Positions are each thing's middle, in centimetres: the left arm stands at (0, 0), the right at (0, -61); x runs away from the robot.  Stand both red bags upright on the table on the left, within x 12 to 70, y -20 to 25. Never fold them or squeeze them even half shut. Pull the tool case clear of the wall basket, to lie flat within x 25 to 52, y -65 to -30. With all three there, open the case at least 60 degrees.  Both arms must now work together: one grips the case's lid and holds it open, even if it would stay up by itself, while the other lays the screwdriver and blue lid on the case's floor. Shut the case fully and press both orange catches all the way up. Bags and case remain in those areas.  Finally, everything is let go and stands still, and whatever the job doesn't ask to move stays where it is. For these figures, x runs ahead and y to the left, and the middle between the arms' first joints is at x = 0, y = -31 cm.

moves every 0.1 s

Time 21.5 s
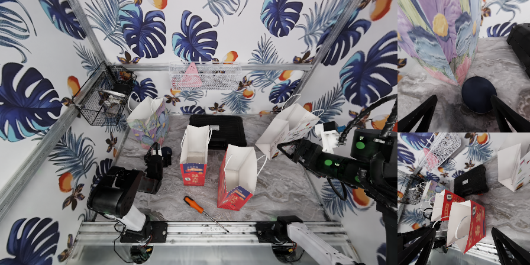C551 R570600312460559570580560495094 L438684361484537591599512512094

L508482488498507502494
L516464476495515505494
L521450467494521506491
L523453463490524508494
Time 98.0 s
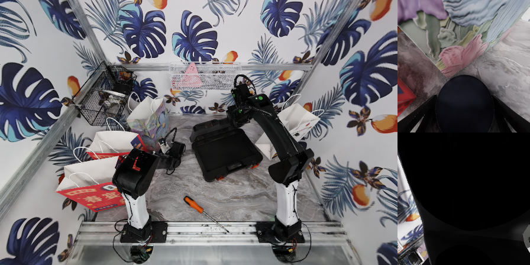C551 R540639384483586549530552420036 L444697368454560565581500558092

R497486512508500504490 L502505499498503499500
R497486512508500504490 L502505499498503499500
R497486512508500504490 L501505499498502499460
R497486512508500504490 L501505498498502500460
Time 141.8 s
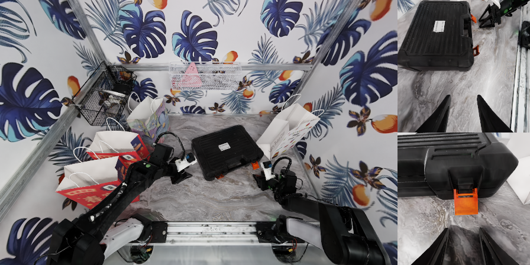C551 R581695333471561574594505533052 L486664322567571523534498406047

R500477511516498501500
R500482507511499500500
R501490502507499499500
R501494499505499499500
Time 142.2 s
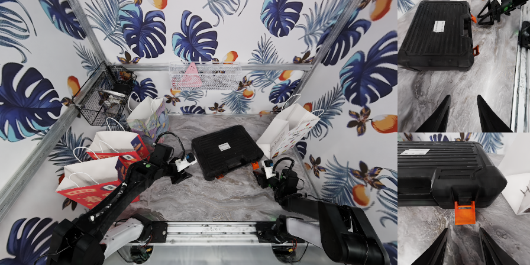C551 R581691336469553579594503535052 L486664322567571523534498406047

R501495499504500499500
R501496500503500499500
R501496501
hold
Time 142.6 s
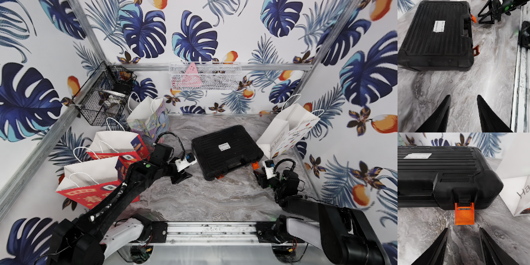C551 R581690336469550581594501535052 L486664322567571523534498406047

hold
R500502499
R500502499
R500502499
R500502499
R500502499
R500502499
R500502499
R500502499
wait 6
R499501505501500501500
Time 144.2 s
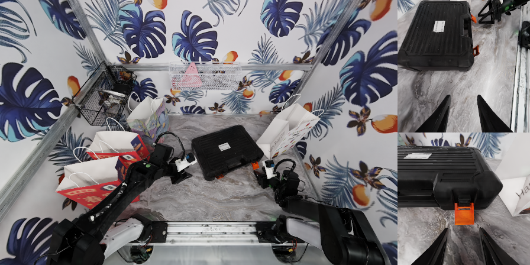C551 R581689336469550581594501535052 L486664322567571523534498406047

R496500511502499501500
R495498516504499502500
R494490523508499502500
R497484523510500501500
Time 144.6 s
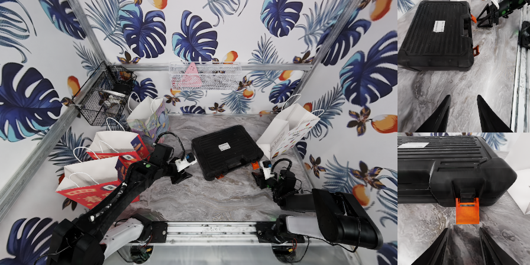C551 R580694336468553579593503536052 L486664322567571523534498406047

R499481521510501501500
R500481516509501501477
R500485513507501501477
R500488511505500501488
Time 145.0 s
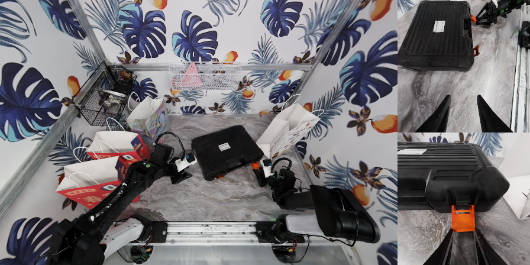C551 R580693339470550581594501534034 L486664322567571523534498406047

R496488510505499502495
R496488509505499502495
R497488509505499502495
R497487509499499499505
R496487510492499497500
R497487509486499494500
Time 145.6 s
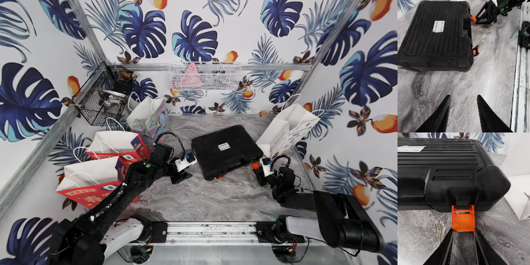C551 R580692339471556578594501535034 L486664322567571523534498406047

R497488508483499493500
R498488507482499493500
R499489506481499492500
R499490504481499492500
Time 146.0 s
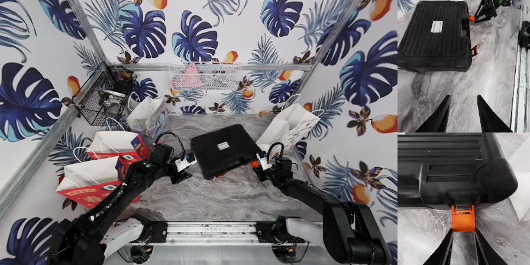C551 R580691340475571565594501535034 L486664322567571523534498406047

R499491504481500492500
R499492505481500492500
R498493504481500492500
R499494504481500492500
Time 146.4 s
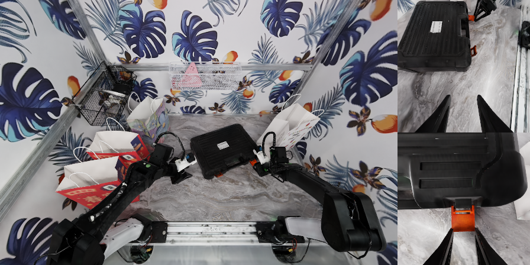C551 R579689341482588545594501535034 L486664322567571523534498406047

R499495503480500492500
R499496503480500492500
R498497503480500492500
R498498502480501492500
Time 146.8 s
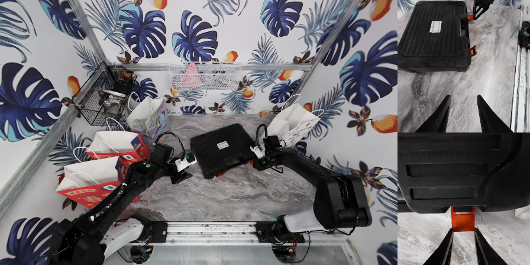C551 R579688342490597523593501536034 L486664322567571523534498406047

R498499502480501492500
R498501502480501492500
R498502502480501493500
R499504502486501495500
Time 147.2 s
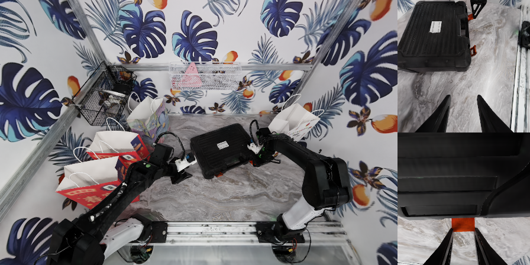C551 R579687343499600502593500536034 L486664322567571523534498406047

R499505502493501498500
R499506501
R499507501
R499507501499501500518
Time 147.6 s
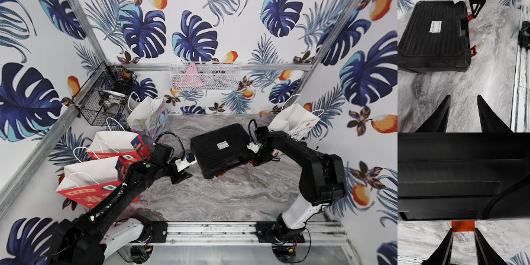C551 R579687343500600500593500536037 L486664322567571523534498406047

R499507501499501500518
R499506499498501500512
R500503493496500500500
R501500492496500500500
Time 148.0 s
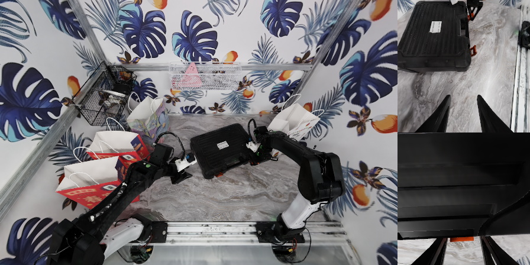C551 R578688346500600502594499535052 L486664322567571523534498406047

R501500492496500500500
R504500482496500500500
R507500476497500500500
R508499476
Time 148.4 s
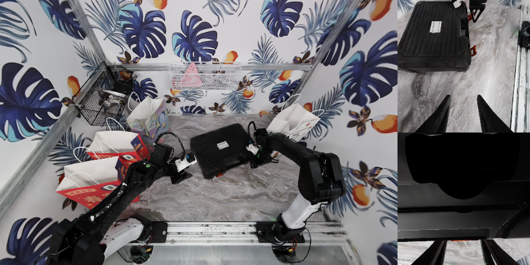C551 R579690341500600497594501535052 L486664322567571523534498406047

R508495482506500502491
R507494487513499504491
R507496492513499504495
R504496502518499506489
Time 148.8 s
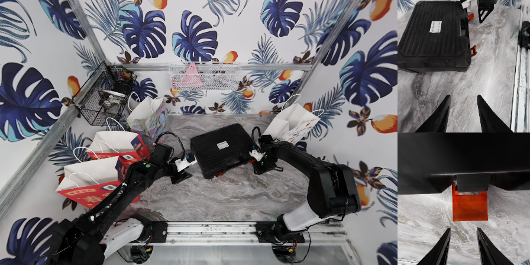C551 R581690334497600502594502534041 L486664322567571523534498406047

R502498510523499508489
R502499508526499509483
R501497511529498509488
R500495516531498509483
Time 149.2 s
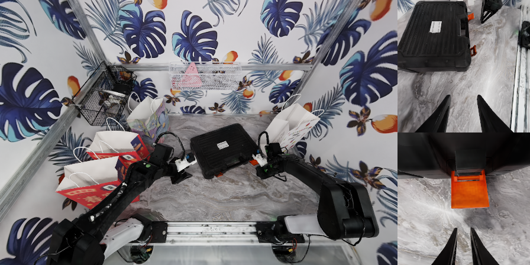C551 R582693331490597521594503533019 L486664322567571523534498406047

R499495517531498509489
R499494517531498509484
R499492519532498509489
R499489520526497506500
